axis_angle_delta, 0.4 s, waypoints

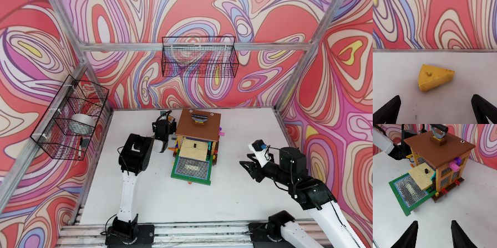R 218 -177 259, 66 55 -51, 63 -78 -2, 43. L 589 188 53, 93 4 -37, 4 -100 -1, 91. Camera -119 63 905, 63 -1 -77, -2 -100 -1

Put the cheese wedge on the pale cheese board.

right position: 0.0 0.0 0.0; rotation: 0.28 -0.95 0.10 0.1; gripper: 4.3
left position: 6.2 0.0 -3.3; rotation: -0.55 -0.16 0.82 2.8; gripper: 9.2
